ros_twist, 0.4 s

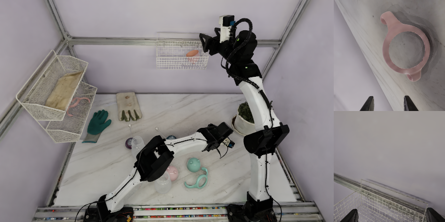R 583 -121 519, 86 48 14, 48 -88 8, 77. L 372 -178 99, 75 -21 -63, -52 41 -75, 32. Camera -143 82 870, 65 -3 -76, -2 -100 2

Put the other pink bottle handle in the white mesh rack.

right_twist: {linear: {x: 0.000, y: 0.000, z: 0.000}, angular: {x: 0.00, y: 0.00, z: 0.00}}
right_gripper: {position: 0.076}
left_twist: {linear: {x: -0.013, y: -0.027, z: -0.013}, angular: {x: -0.02, y: 0.00, z: -0.09}}
left_gripper: {position: 0.032}
